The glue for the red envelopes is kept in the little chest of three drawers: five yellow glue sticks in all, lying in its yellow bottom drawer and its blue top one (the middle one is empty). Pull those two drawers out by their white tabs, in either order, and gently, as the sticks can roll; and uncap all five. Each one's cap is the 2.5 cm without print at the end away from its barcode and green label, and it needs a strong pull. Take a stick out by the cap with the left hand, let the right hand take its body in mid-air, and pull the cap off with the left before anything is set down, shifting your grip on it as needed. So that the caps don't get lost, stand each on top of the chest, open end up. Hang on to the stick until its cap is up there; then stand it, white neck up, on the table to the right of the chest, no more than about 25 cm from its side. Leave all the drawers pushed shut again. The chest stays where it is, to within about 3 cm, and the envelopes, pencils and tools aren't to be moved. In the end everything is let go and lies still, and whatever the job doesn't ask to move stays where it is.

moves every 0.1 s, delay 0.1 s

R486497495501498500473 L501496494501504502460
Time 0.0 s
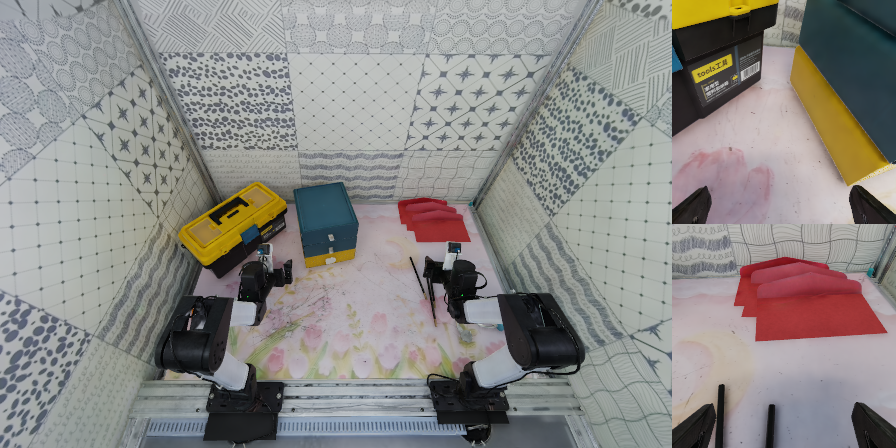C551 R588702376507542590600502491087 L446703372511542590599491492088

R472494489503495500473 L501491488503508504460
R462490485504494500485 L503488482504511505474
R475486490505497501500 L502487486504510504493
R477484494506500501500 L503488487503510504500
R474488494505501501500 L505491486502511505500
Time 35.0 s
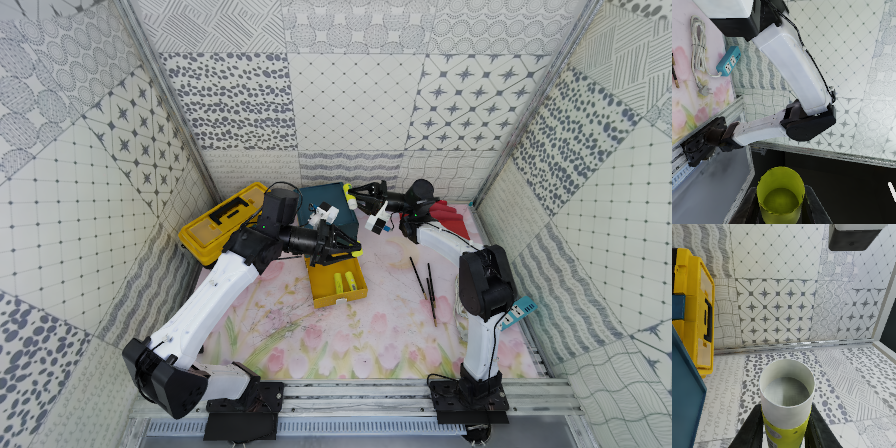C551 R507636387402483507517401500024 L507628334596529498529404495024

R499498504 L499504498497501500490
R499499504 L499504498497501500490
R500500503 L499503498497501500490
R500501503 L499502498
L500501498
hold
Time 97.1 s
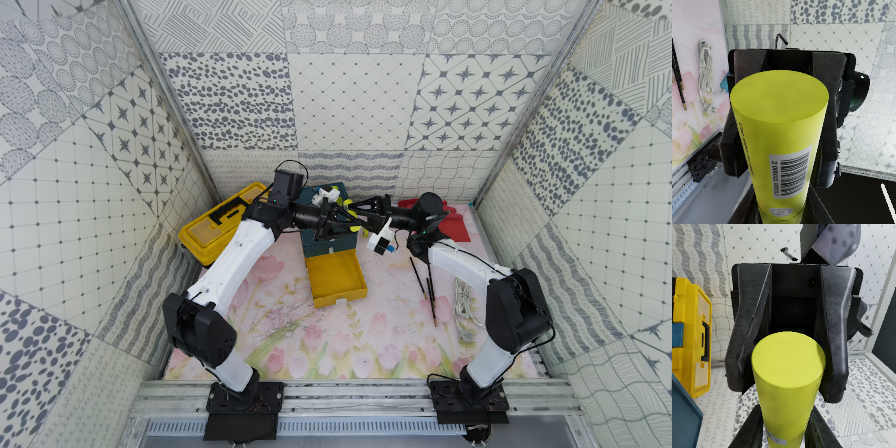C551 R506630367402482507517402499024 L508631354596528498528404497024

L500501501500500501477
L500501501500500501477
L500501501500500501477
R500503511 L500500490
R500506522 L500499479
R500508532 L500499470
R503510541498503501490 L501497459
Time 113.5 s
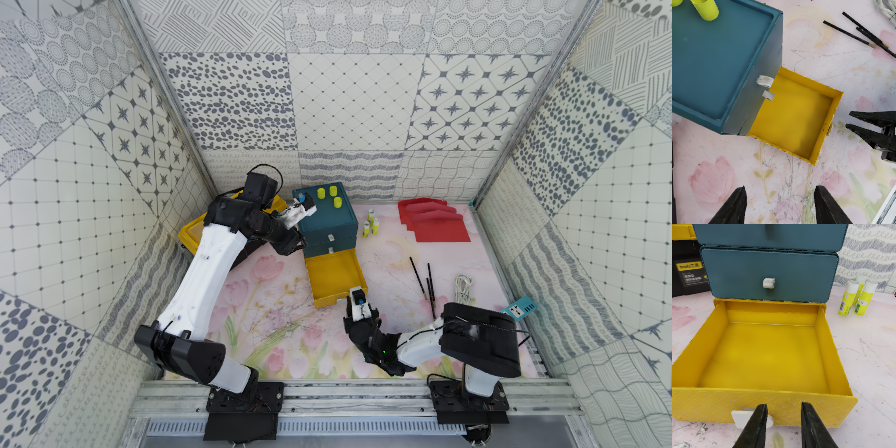C551 R508703338477529593597497525020 L471647356543582538562504422042

R484531496500505503500
R486528501500505504500
R488518510501504504500
R490508517501503505500
R491500529502503505500
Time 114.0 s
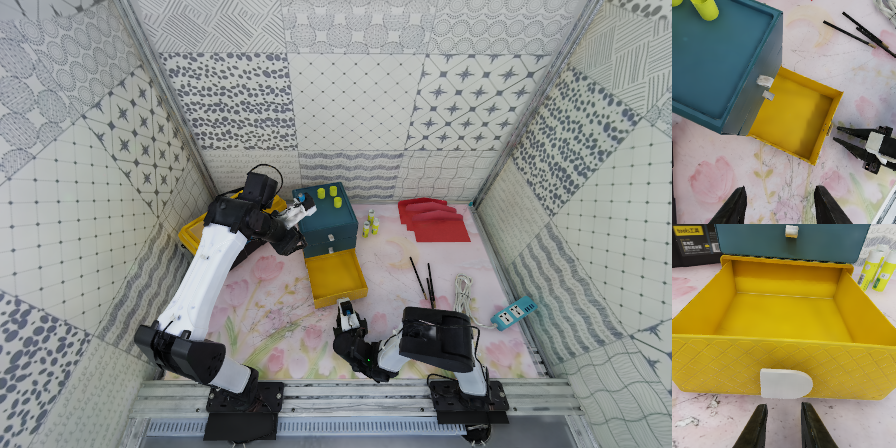C551 R503715338479530593597496523020 L471647356543582538562504422042

R490498537501502504500
R489499542
R488500544
R489501532
R489501532
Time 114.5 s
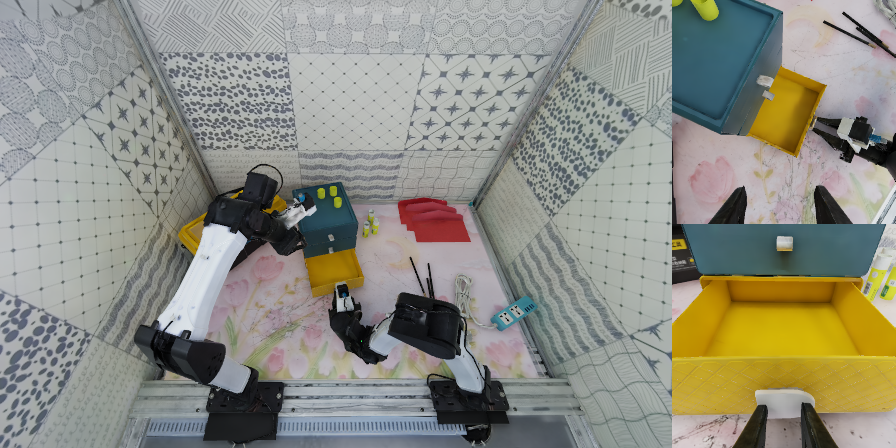C551 R499714354481529594598500519020 L471647356543582538562504422042

R488502535
R489502530
R490503534
R490504535
R491506529
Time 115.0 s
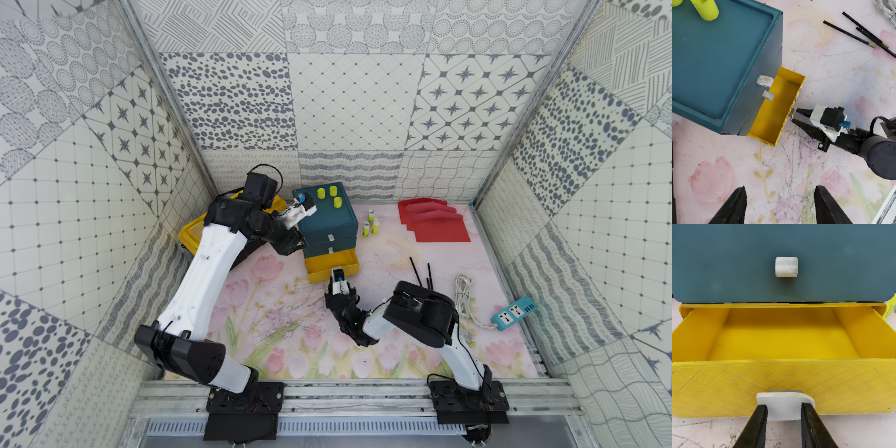C551 R496713366480528594598501520020 L471647356543582538562504422042

R492506528499499497500
R493507526499498497500
R492507525499499497500
R494508523498499498500
R496508517498499498500
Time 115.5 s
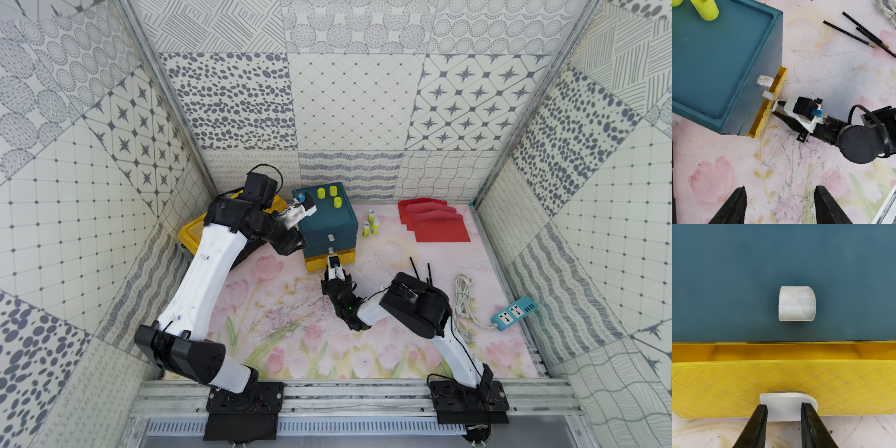C551 R493713377480527594598501520020 L471647356543582538562504422042

R497508514498499498500
R498508509
R499508506
R500508504
R500508504
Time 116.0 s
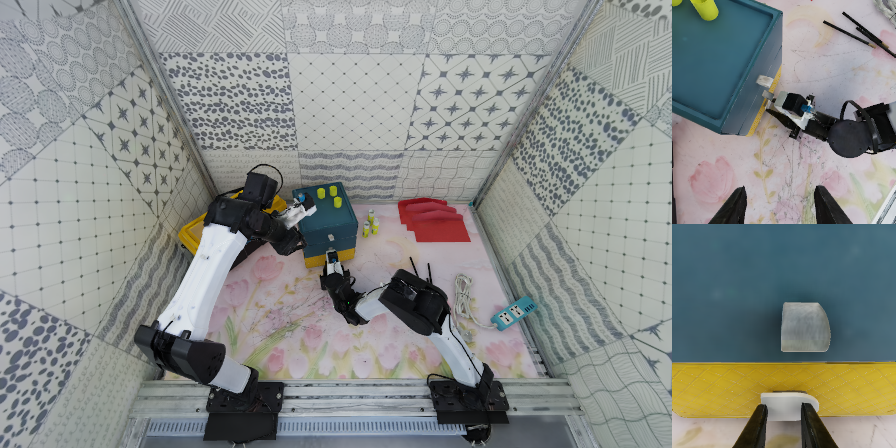C551 R492713379479528594598501521020 L471647356543582538562504422042

R504506489
R508503474
R508501473
R508482467501500500520
R503456465504500504520
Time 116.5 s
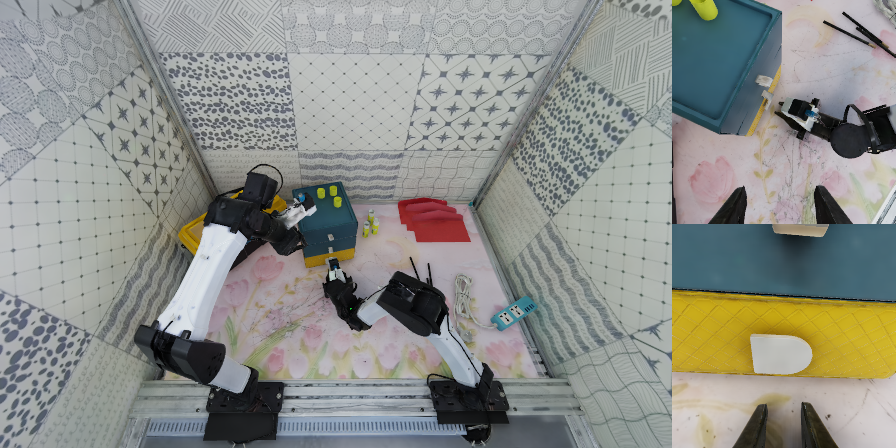C551 R495721373480534592597494523029 L471647356543582538562504422042

R505441463504500504511
R506437464503501504500
R510439468501502503500
R515444470499503501500
R516447478497504499500
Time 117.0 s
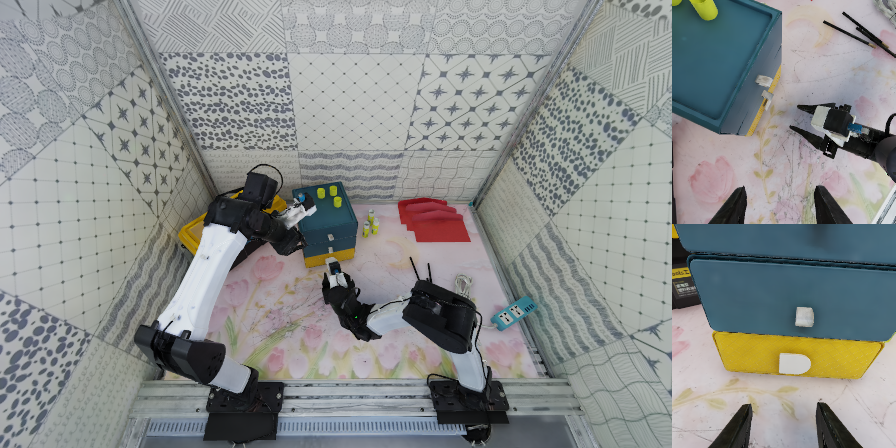C551 R495698361476530592596498526040 L471647356543582538562504422042

R516448485495504498500
R513454501494505498500
R508456514493506500500
R507471512495505500500
R509487505496503499500
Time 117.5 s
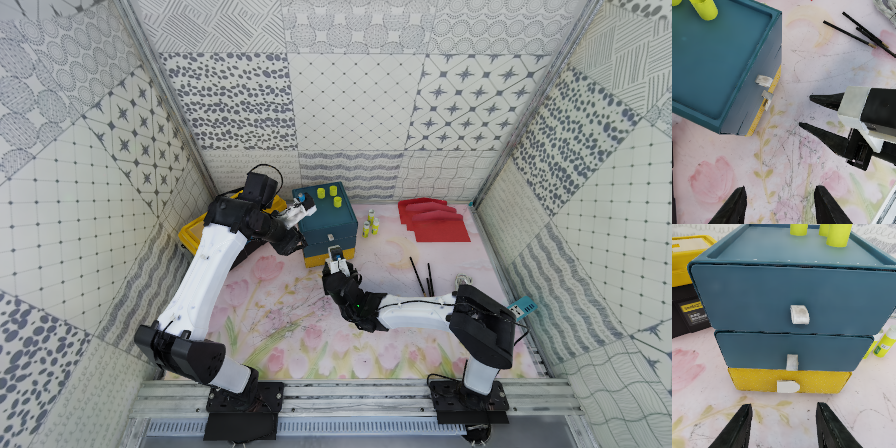C551 R496680363480534592598499522040 L471647356543582538562504422042

R508497496497501499500
R505495494
R503491495
R502489495500500503500
R502489496501500503500
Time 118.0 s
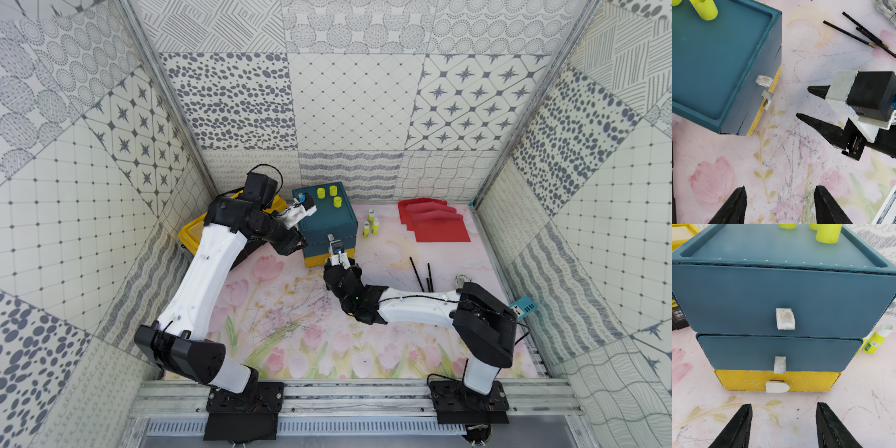C551 R498681363482539590598496521040 L471647356543582538562504422042

R501491497501500503500
R500497498
R500502498
R500503498
R500502499
